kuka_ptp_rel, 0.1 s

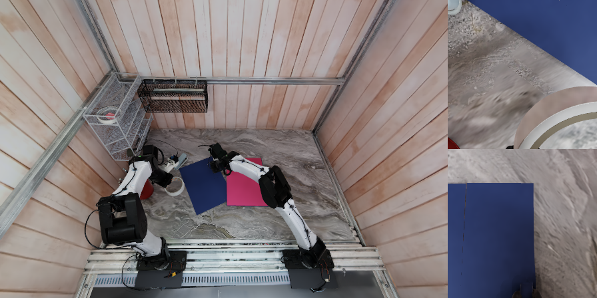R joints 42 144 120 -36 8 15, 464 81 17, 46 22 -86, 42 -91 -1, 8. L joints 8 91 66 -54 10 38, 320 319 97, 21 -15 -97, -52 -85 2, 12. Camera -115 51 892, 63 -1 -78, -1 -100 0

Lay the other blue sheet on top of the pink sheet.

R: PTP_REL {A1 0.85, A2 -1.76, A3 -2.71, A4 -0.01, A5 1.96, A6 4.19}
R: GRIP(0.0)
L: GRIP(0.0)
